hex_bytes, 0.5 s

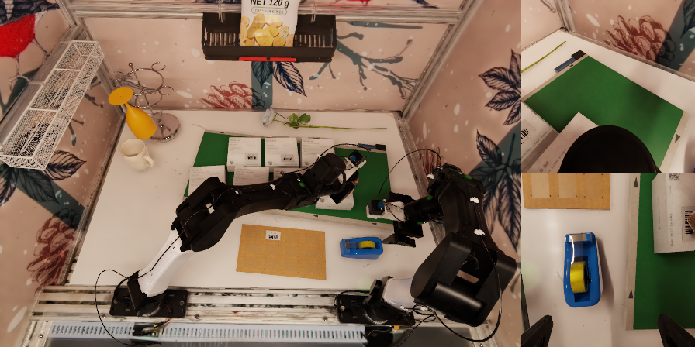R 356 758 321, -37 93 9, 11 -5 99, 92. L 273 744 459, 75 50 44, 51 -1 -86, 42. Camera 886, 1 84 54, 100 -1 0

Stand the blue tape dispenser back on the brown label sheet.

80676582A8437E278B0007D87FF8198117F0801FEE
